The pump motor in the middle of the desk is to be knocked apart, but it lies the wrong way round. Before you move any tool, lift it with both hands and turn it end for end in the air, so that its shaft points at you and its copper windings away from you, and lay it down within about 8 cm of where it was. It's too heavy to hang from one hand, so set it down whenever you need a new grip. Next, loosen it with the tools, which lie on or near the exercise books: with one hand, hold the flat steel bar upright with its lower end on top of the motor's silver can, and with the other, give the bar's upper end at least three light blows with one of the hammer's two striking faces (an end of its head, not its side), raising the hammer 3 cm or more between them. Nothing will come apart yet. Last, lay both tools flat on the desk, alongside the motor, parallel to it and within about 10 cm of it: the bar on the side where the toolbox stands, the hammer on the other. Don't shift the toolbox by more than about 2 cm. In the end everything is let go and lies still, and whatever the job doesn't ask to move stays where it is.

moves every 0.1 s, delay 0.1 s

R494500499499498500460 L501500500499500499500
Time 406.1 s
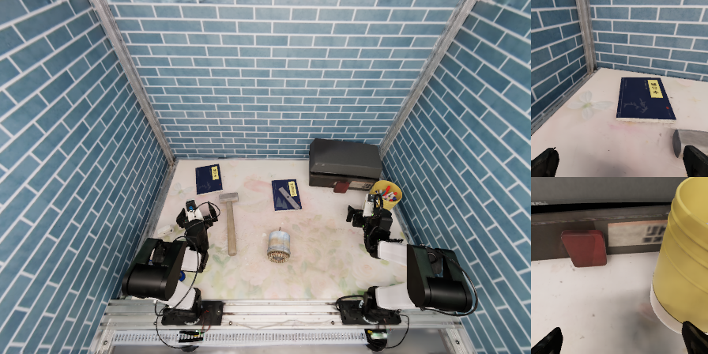C550 R606701373513544589599499486094 L432692369470515594595499530094

R487500498499496501460 L501500500498500498500
R476499496495492502477 L503499498496500495500
R468496495492489503500 L506497497494500492500
R463494494487486505500 L511497494492501490500
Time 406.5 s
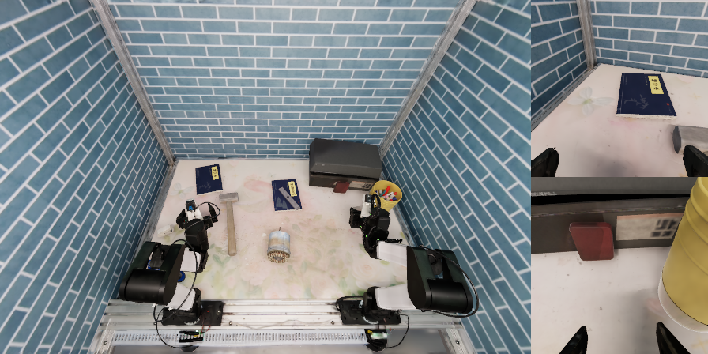C550 R601703371507549587600500492053 L432691369471518594595497530094

R461494495484485507500 L516502491489502489500
R458499491480484508500 L520509485485503489500
R455506486477483508500 L523513482483503490500
R452508482476483508500 L528514477482505491500
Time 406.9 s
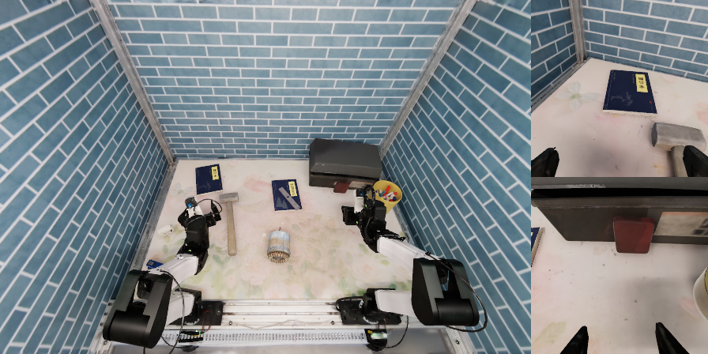C550 R589699372491560579600505507053 L439687366478527594596488526094

R451506481476483508500 L530513474482506491500
R453507481477484508500 L531513471481506493500
R457509481477485507500 L531511470482507494500
R465509482480489506500 L525511474484505496500
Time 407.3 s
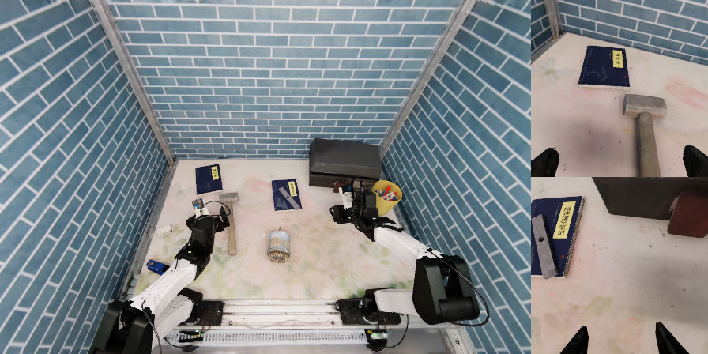C550 R575699369474573563596514523053 L452688359492541591597483516094

R467506483482490505500 L524510473485505497500
R467503485483490505500 L526508472486506498500
R466502487483490505500 L528504472487507498500
R465502487483490505500 L528501472488507499500
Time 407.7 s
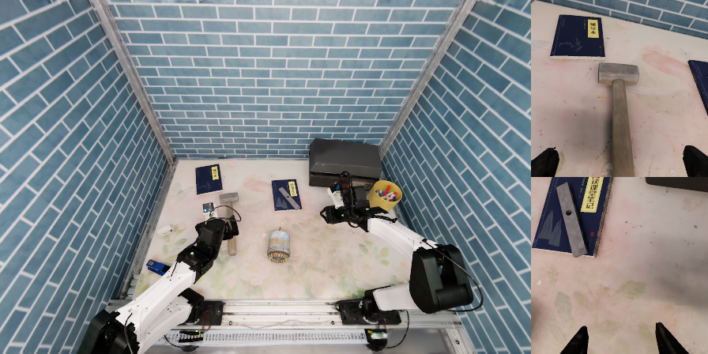C550 R565700366466581548593521531053 L463689351505553585598481507094

R465502485482490505500 L527501472488507500500
R466502484482490505500 L527502472488508500500
R466501484482490504500 L527502473489507501500
R466502483481491504500 L527503473489507502500
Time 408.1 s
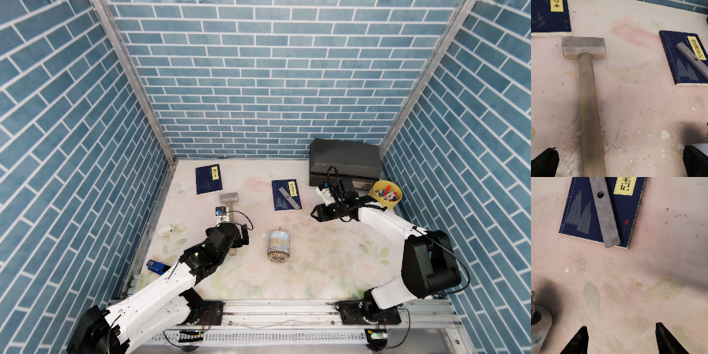C550 R554700364459585532588528537053 L475689342517561577598479496094

R466502483481491504500 L529503474489508503500
R467502482480492503500 L528503475490507504500
R468502482479492503500 L528502475491506504500
R469502481479492503500 L528503475491505505500
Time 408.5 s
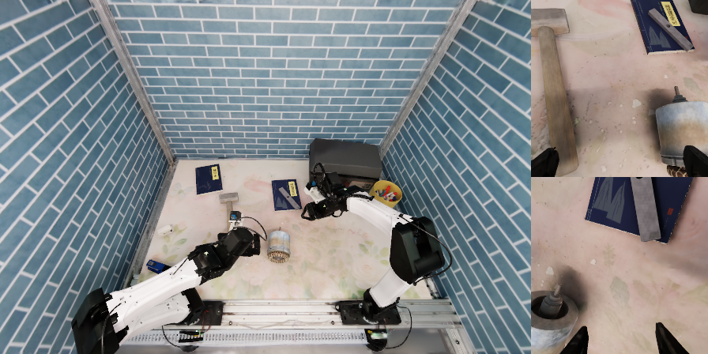C550 R544700362455588515584536541053 L488689333525570567597480484094

R471502481478493502500 L527503476492504505500
R473503479477494502500 L527504478492502506500
R474502479477495501500 L527504479493502507500
R476503478477496501500 L527506479493499508500
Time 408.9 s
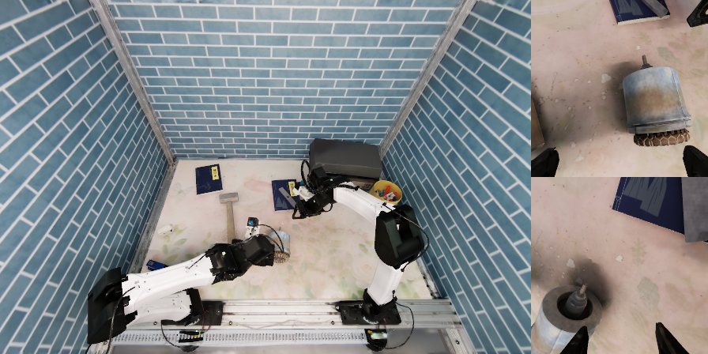C550 R535701361453588497580544541053 L500691324528577557596482477094

R478503479476497501500 L525508480494497509500
R482503479477497501500 L521509483494496509500
R487502481480498500500 L511508489497495508500
R491501481482499500500 L505509493498493508500
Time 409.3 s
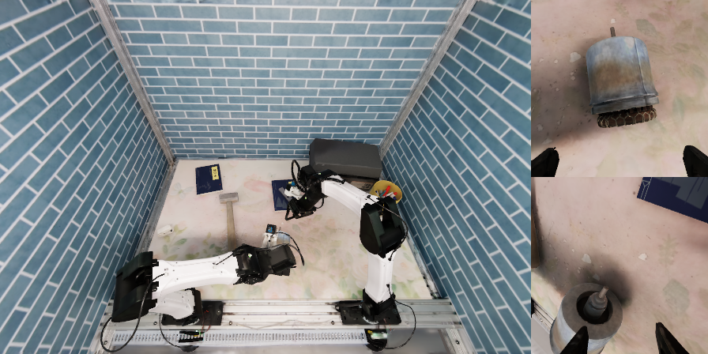C550 R528702360453586482578551536053 L511694317524583550596487477094

R492500482482500500500 L503510494498493508500
R492500484483500500500 L503510496499493509500
R493502484484501500500 L501509497499493508500
R494501484485501500500 L499507498500494507500
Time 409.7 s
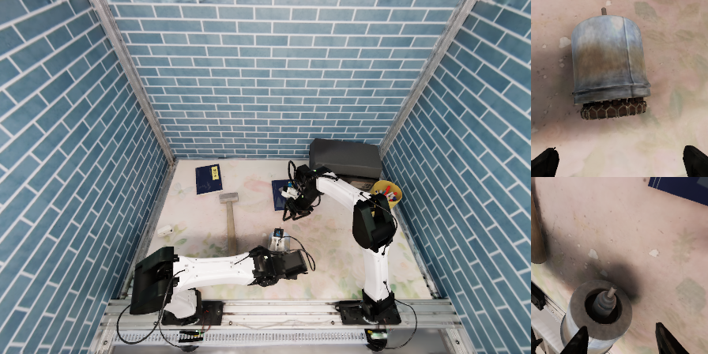C550 R526703358453584473578554532053 L515697315517586547598491481094

R495500485487501500500 L497505499501494507500
R495499487489500500500 L495504500501495506500
R495500488489500500500 L495505501501495507500
R495500488488501500500 L494506501502495507500
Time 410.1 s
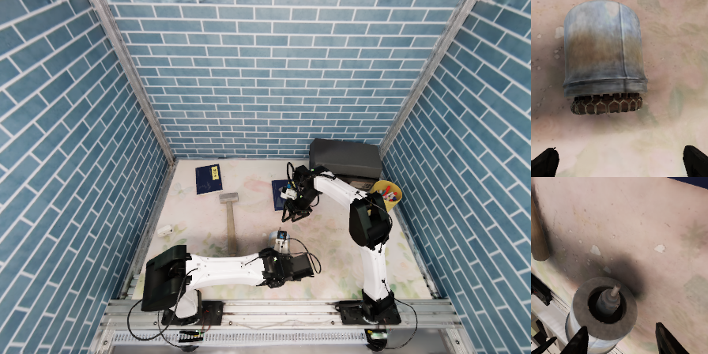C550 R526703357453582469578556528053 L517699314514588546599492485094

R495501488487501500500 L495507501502495508500
R497501487488501500500 L493505501502496507500
R498500488490501500500 L493502503502496506500
R498499489492501500500 L491499503503497505500
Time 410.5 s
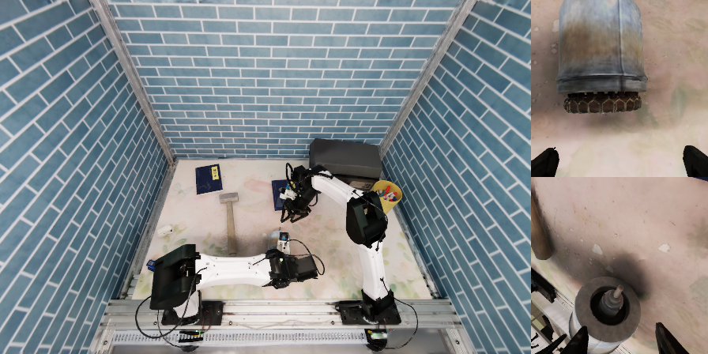C550 R525704357452581465578557525053 L518701313510588546599494488094

R498498490493501500500 L492499503503498505500
R498498490493501500500 L491500503503499505500
R498499492494500499500 L491500503503499505500
R498500494496500499500 L493500503502499504500
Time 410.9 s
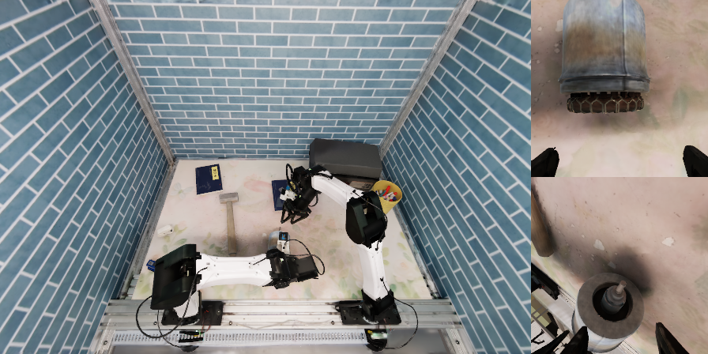C550 R525703355452579462578558522053 L517701314509588547599496489094

R499500496 L495500502502499503500
R500500498 L498500501
hold
hold
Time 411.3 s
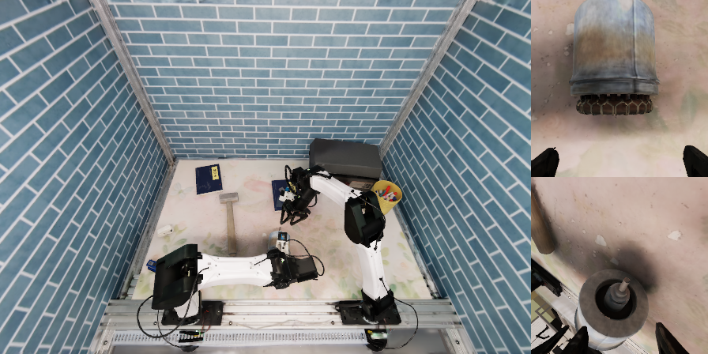C550 R524703354453579460579558521053 L516701314506587548599499490094

hold
hold
R495509497 L499509507
R489517495 L498518513
R489517495 L498518512
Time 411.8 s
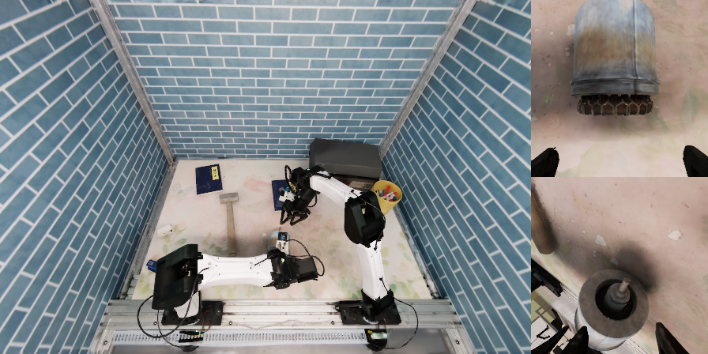C550 R523705353453579460579558521053 L516702315506587548600499490094

R488518495 L497522512
R489519497 L500521511499502501500
R490519497 L500521511
R490517498 L500520509
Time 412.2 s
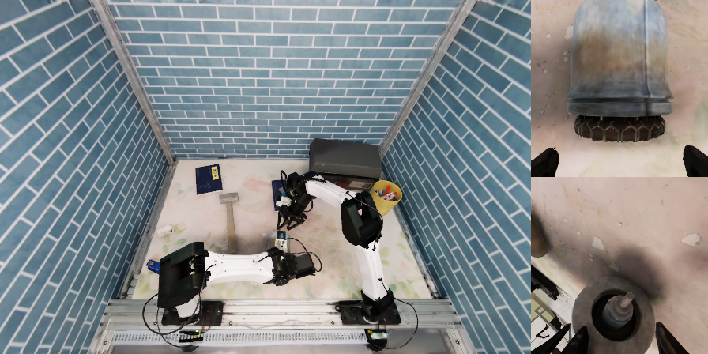C550 R520709350454579459579557521053 L515707319504587549600501491094

R490514499 L500518507
R492514499 L501515505
R493513499 L500514505
R494513498 L499514504
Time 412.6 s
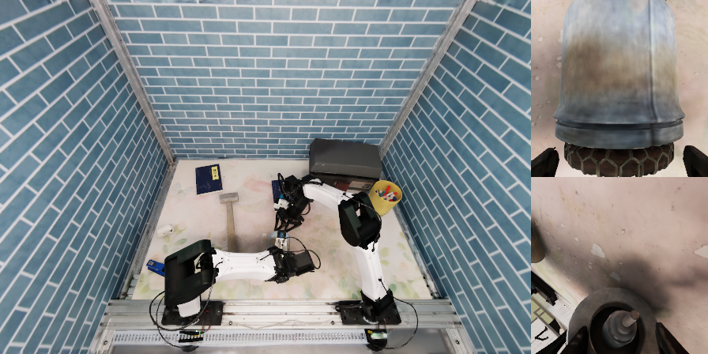C550 R518712350453579461579558521053 L516711321504587549600501491094

R494513496 L499515504
R495512496 L498514503
R496510496 L498512501
R497508496 L498509500
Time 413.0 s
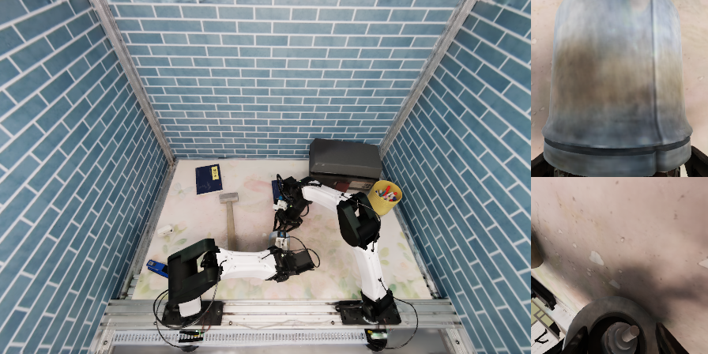C550 R517714350452579462579558521053 L516713322504587550600501491094

R498507496 L498507499
R498507496 L498507499
R499506495 L497507499
R499505495 L497507499
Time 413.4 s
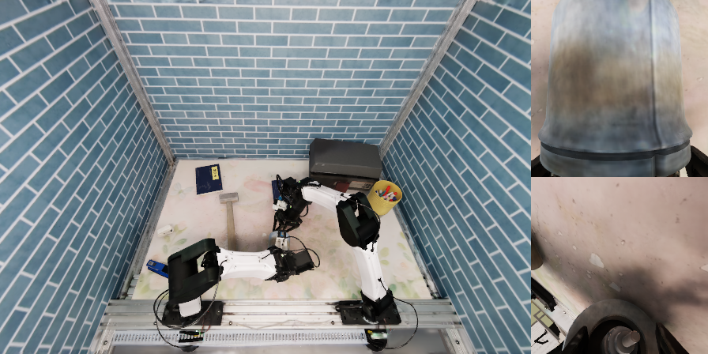C550 R517715350452579462579558521053 L516713323505587550600500490094

R500504495 L497507498
R500502496 L499505498
R500502495 L500502498
R500501495
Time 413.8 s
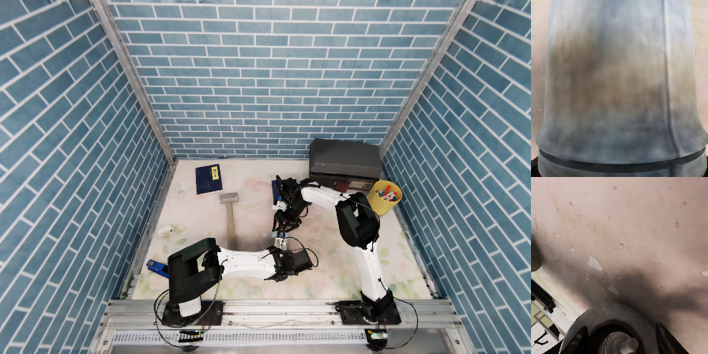C550 R516715350452579462579558521053 L515715322505588548599501489094

R501500496
R501500496
R501500496
R501500496
R501500496
R501500496
R501500496
R501500496
R500500496498499500460 L500500501500499500460
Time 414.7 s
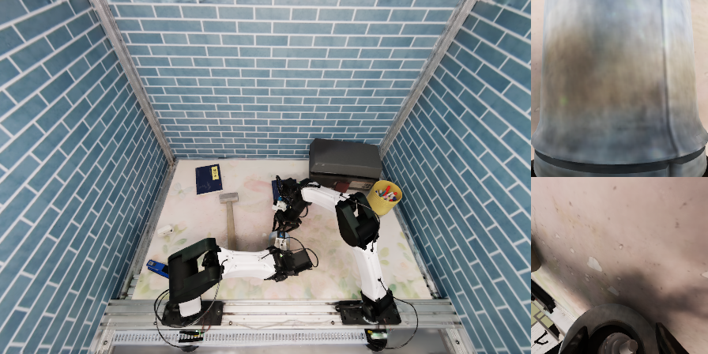C550 R516715350452579462579558521053 L515715322505588547599501489094

R500500495498499500460 L500500501500499500460
R501501498499500500467 L500500501500499500460
R502501499499500500475 L500500501500499500460
R502501499499500499474 L500500501500499500460
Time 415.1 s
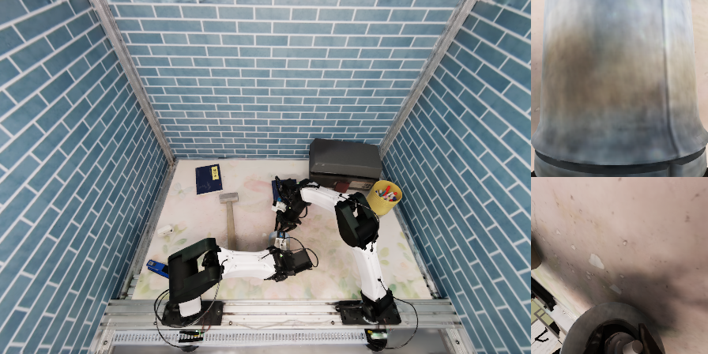C550 R516715349452579461578558521027 L515715322505588547599500489077

R502501499499500499474
R499496499499501501490 L503494504502499498490
R497491499499501503490 L507489507504499496490
R495477499499501505490 L511474511507498494490
R492463498499501508490 L514460515510498491490
R494452500499504508490 L513448517510501491490
R495442501499507508490 L512438519510504490490
R499440506500515509490 L511435524512511490490
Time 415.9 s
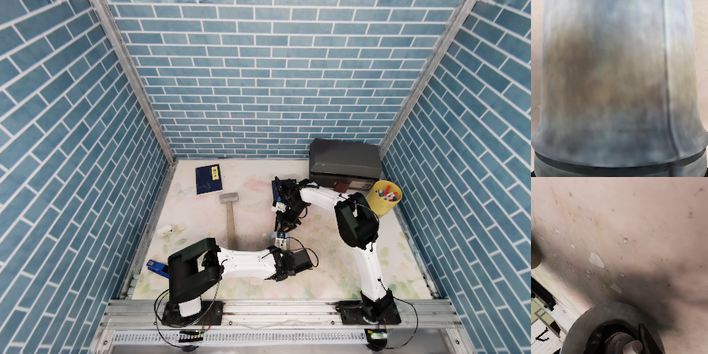C550 R516715348453578459580557519027 L515714321504589545599501488077

R501438512503521511490 L510434530514518489490
R502438517506525513490 L509436537517522487490
R501439522509526514490 L510438543520524486490
R499443524510526514490 L509442546521524486490
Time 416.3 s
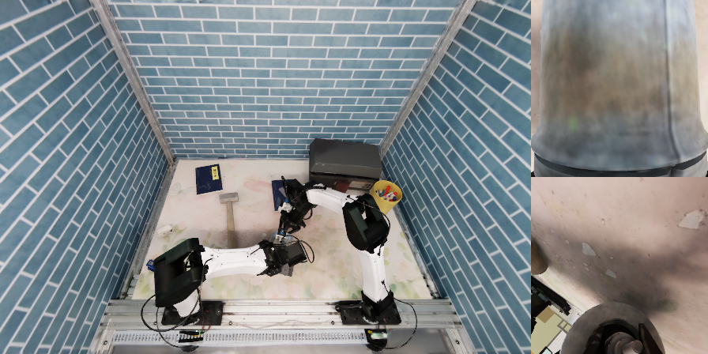C550 R520711348447578468583555499027 L513709322515592537594498467077

R498446524510526514490 L511443547522524487490
R499447524511526514490 L514443548523525486490
R496448522511518513490 L517444544523518486490
R496446523513518513490 L519442545524518484490
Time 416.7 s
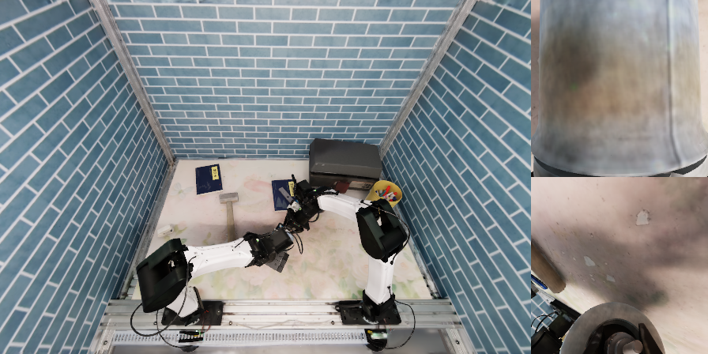C550 R523710349442579482581555478027 L509709325524592530583496444077

R493446523513512514490 L521442542523511484490
R491447521514507514490 L523443539523507483490
R489446522515503515490 L525442537523502482490
R488446522515501515490 L525442536522500482490
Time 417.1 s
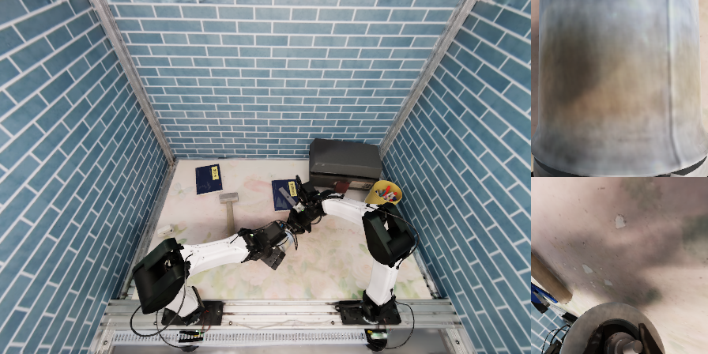C550 R524710350441580487579553469027 L508709327527592528577497436077

R491445523516507515490 L524442540523508482490
R491445523516507515490 L524442540522507482490
R494446522515513515490 L523442542522514482490
R495450521514517514490 L523446543521519483490
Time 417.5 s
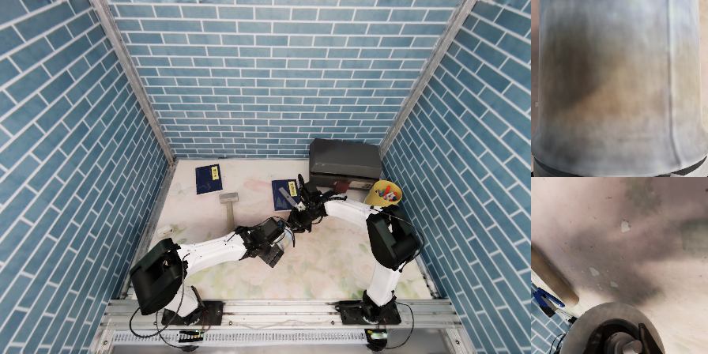C550 R525708351440580495576555466027 L507707330530591528572498431077

R497453520513522514490 L522448544521524484490
R496452522513524514490 L522449546521527484490
R495452524513525514490 L521451548522528485490
R495453525513526514490 L522453550522529486490
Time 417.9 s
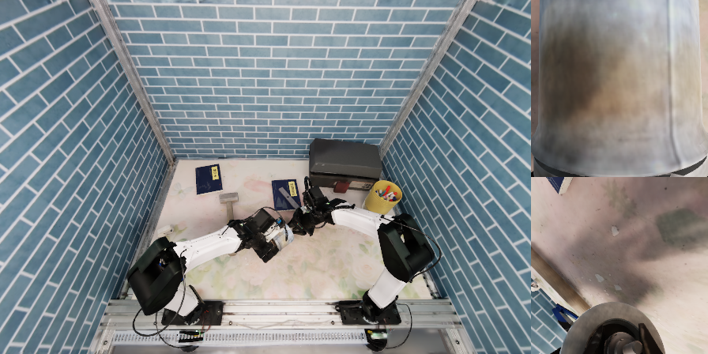C550 R527707351440580509566556450027 L505706334539590518554494416077

R495454526514527513490 L523455550522529487490
R494454526514528514490 L524456548521530486490
R492453527515528514490 L523457548520530486490
R490453528516529514490 L523459547519530486490
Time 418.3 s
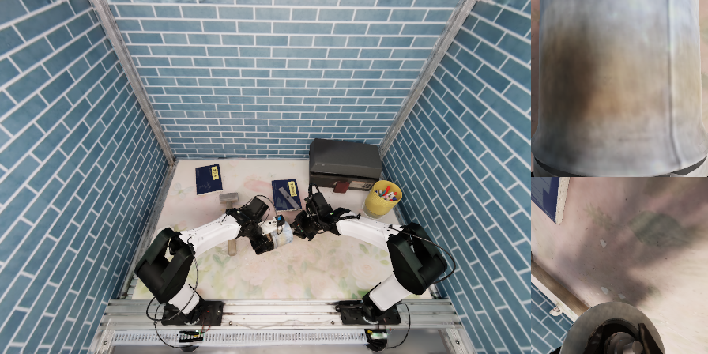C550 R529707350445580524551554433027 L504707339543590507530493405077

R490452529517529514490 L524460547518530486490
R489452529517529514490 L524461545518530485490
R488453528517529514490 L525462543517529485490
R487457529518527514490 L525466540516527484490
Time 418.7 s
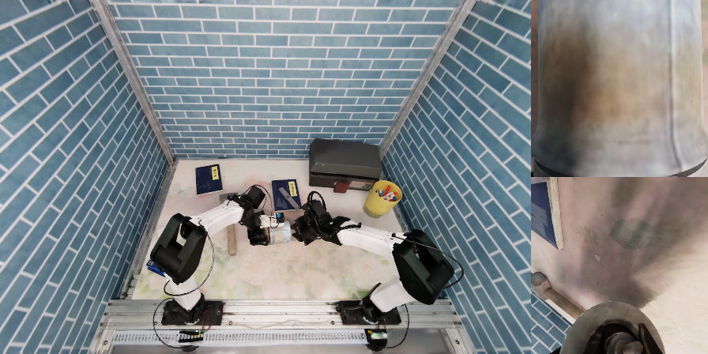C550 R530708350455581537532554422027 L503708346542590495503493400077

R487461529518525515490 L526470537515524483490
R487471529517518514490 L527479531514518483490
R486480529517513514490 L526487527513512483490
R488487524514508511490 L521492520511507485490
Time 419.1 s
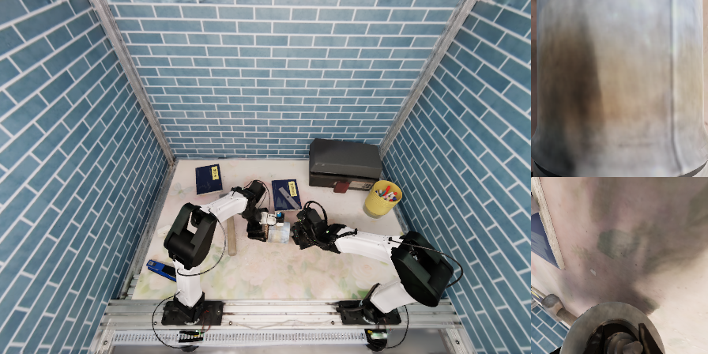C550 R531713348463581545519554418027 L503713350541590488486493401077

R491490520512506509490 L518493517509505487490
R492484519512504508490 L517488515509503487490
R495490514509504506490 L514492512508503489490
R497494511507504504490 L511495509507503491490
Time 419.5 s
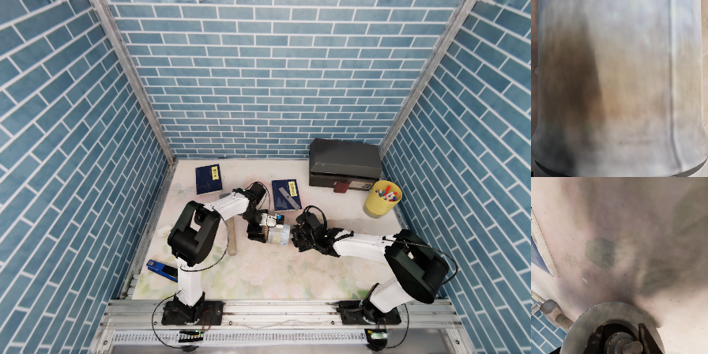C550 R531715348463580547517556419027 L503715350541590487485493401077

R499497507505504502490 L510498508506502492490
R501500505503504501490 L508500506505502493490
R502503503502504501490 L507502505505502494490
R503504502501503500490 L507503504504502495490
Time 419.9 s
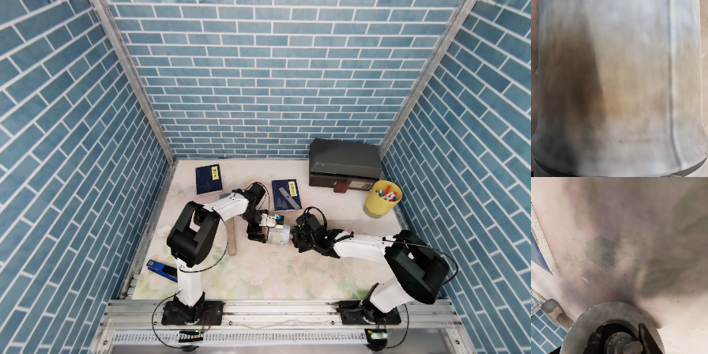C550 R531715348463580548517557419027 L503715350542590488485494401077

R505506500500503500490 L506505503503502496490
R506508499499503499490 L504506502503502496490
R507510497499503498490 L503508501502502497490
R508512496498503498490 L503509500502501497490
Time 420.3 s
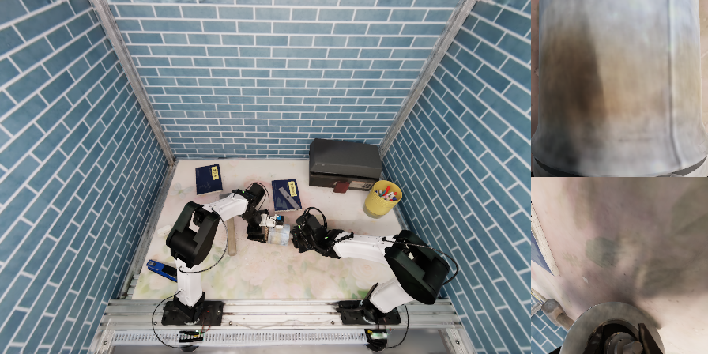C550 R531715348463579548517557420027 L503715350542590489484495401077

R508511496498503498490 L503509500502501498490
R507510497498503498490 L503509500
R507510497498503498490 L503508500
R507510497498503498490 L503508500
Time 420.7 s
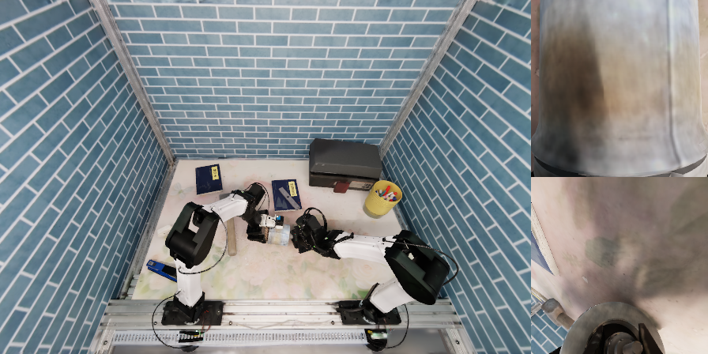C550 R531715348463579549517557420027 L503715349543590489484496401077

R507510497498503498490 L503508500
R507510497498503498490 L503508500
R507510497498503498490 L503508500
R507510498498503498490 L503508500
R507510498498503498490 L503508500
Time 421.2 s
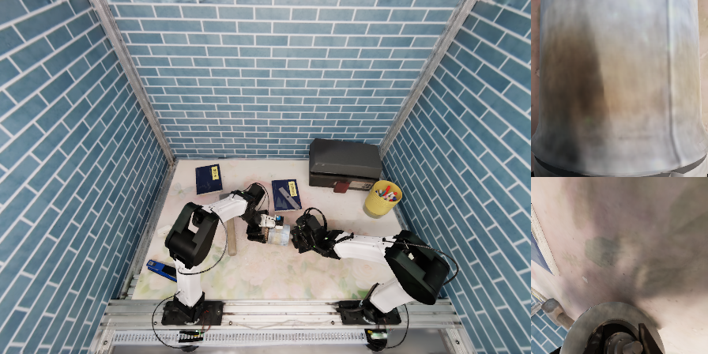C550 R531715348463579549517557420027 L503715349543590490484496401077

R507510498498503498490 L503508501
R507510498498503498490 L503508501
R507510498498503498490 L503508501
R507510498498503498490 L503508501
R506509498499503498526 L502507500500501499519
R505508498499502498526 L502507500500501499519
R506503497499502499522 L501505501500501499516
R504492504502503501500 L500503494497501499500
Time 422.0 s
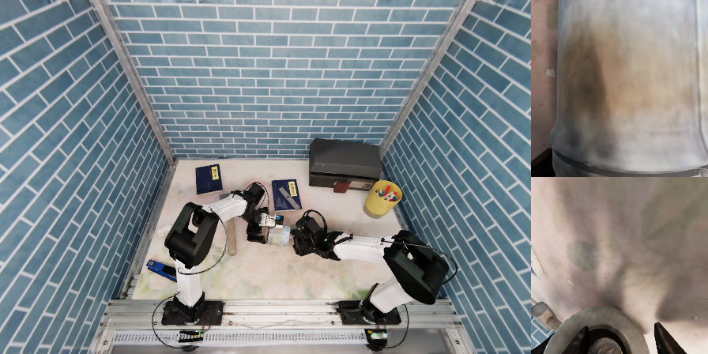C550 R532718345464582545519554418052 L503715351543590493484500401094

R507479499502502502500 L496493494497501500500
R509466495503502503500 L491482495496500500500
R510467497499499504500 L488475494498499501500
R509476504496497504500 L491469493500498502500
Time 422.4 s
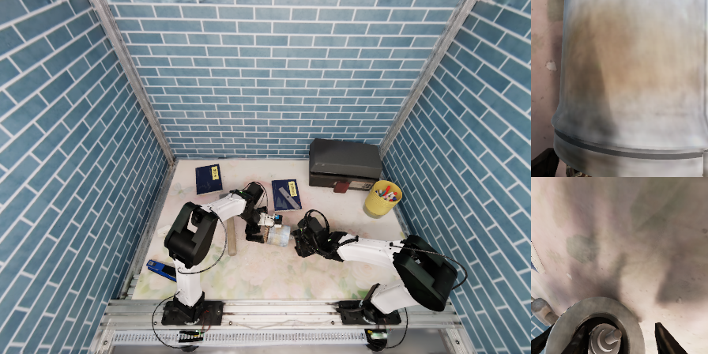C550 R533713340461583541522551417052 L500714352541591493485499401094

R507485512496498503500 L496472491
R504483520495497505500 L500478488503497503500
R502482522493495508500 L501486484504494507500
R502478525491494512500 L501488481507490508500
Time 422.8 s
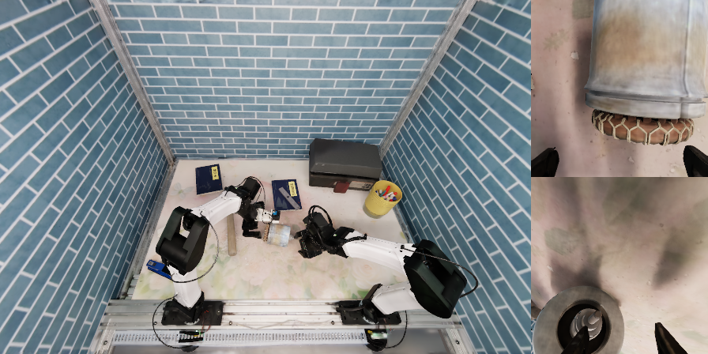C550 R536713338458587525527539412052 L498707353538592502489507401094

R502476524491494514500 L503488481509488508500
R501474521493494516500 L501489486510487506500
R501474520495495516500 L500490491509487504500
R500478519510482510500 L500494494499470498500
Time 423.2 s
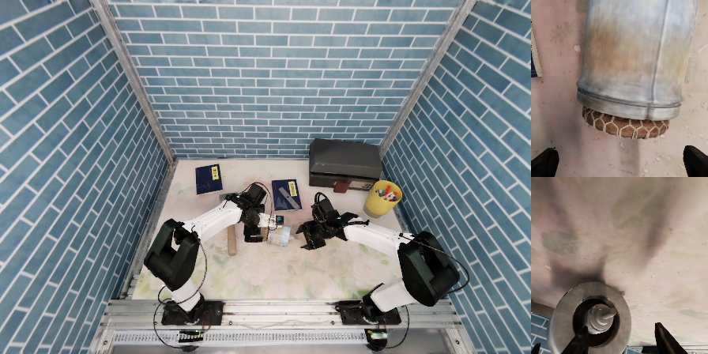C550 R537709340446584508529527408052 L498703349530594517496519402094

R499482519525469504500 L501498495489454492500
R498485520537459500500 L503500494482442487500
R499487523543455499500 L504501492478436484500
R500487526547453499500 L504501490477433482500
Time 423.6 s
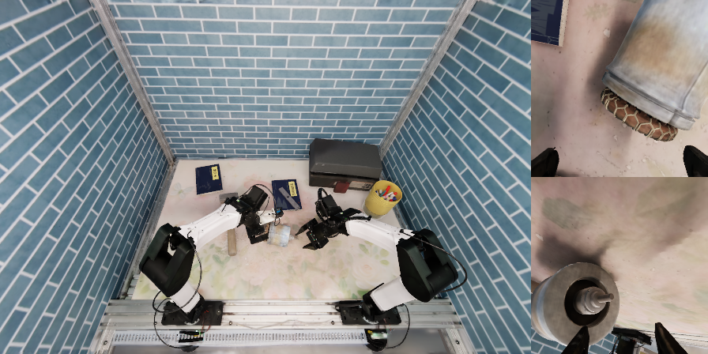C550 R537708338441581501558543430052 L497702350527594523543510410094

R500487528549451498500 L505501490476431482500
R500487528550451498500 L505501490476430481500
R500487528550451498500 L505501489476430481500
R500488529550451498500 L505500491476430481500
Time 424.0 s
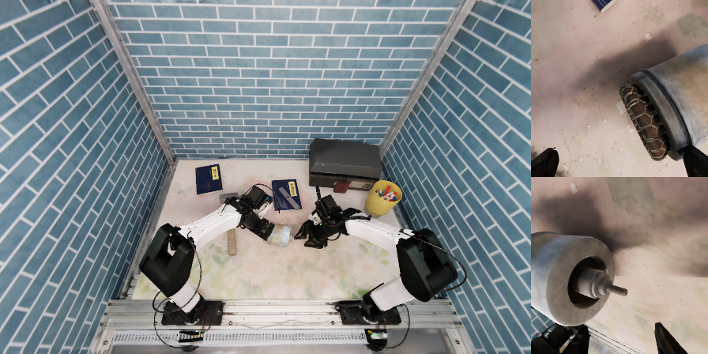C550 R537708338441581500580558486052 L497702350527594523589485457094

R500488529551451498500 L505501490476430481500
R500487530551450499500 L505501490475430481500
R501487530551450499500 L505501490475430481500
R500487530551450499500 L504501489475430481500
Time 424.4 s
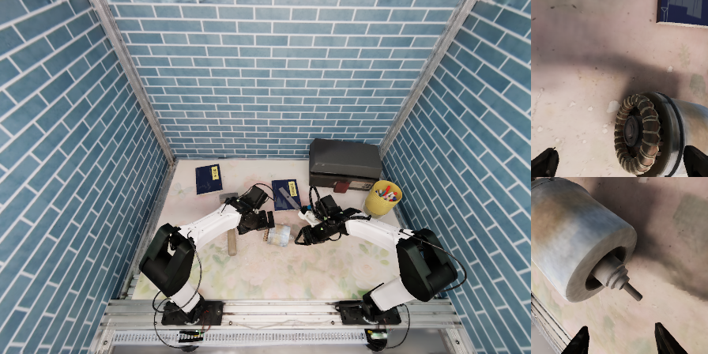C550 R537708337441581500570551549052 L498702350527593523591467526094

R499487529551450499500 L504501489475430481500
R499487529551451499500 L504501489475430481500
R500487529551451499500 L504501489475430481500
R500487529540466500500 L504501488481449486500
